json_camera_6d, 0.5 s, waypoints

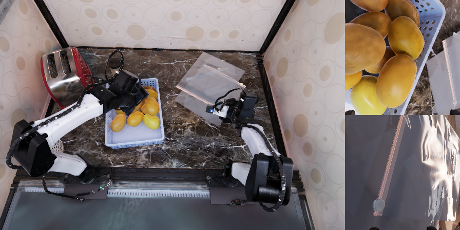R 231 -41 968, -24 -34 91, 18 -94 -30, 41. L -141 -65 897, 30 -4 95, 69 -68 -25, 84. Camera 940, 2 -46 -89
{"right": {"position": [0.231, -0.041, 0.968], "rotation": [-0.953, -0.092, -0.290, 0.181, -0.937, -0.299], "gripper": 0.041}, "left": {"position": [-0.141, -0.065, 0.897], "rotation": [-0.655, -0.736, 0.171, 0.694, -0.675, -0.249], "gripper": 0.084}}

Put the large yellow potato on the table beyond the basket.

{"right": {"position": [0.231, -0.044, 0.947], "rotation": [-0.920, -0.273, -0.283, 0.320, -0.937, -0.137], "gripper": 0.048}, "left": {"position": [-0.126, -0.043, 0.895], "rotation": [-0.613, -0.754, 0.236, 0.716, -0.657, -0.236], "gripper": 0.085}}
